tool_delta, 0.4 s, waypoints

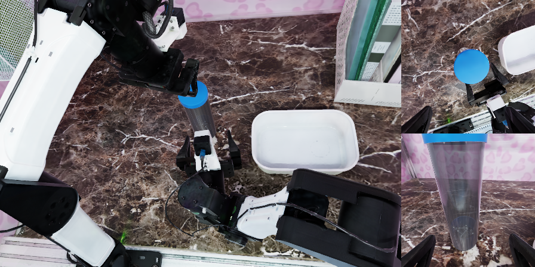R -84 631 293, -6 12 99, 100 -1 6, 92. L -129 455 325, 18 98 12, 92 -12 -38, 91. Camera 710, -14 89 44, 99 16 0

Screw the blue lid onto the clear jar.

R499497493501501500501 L500500500500499500501
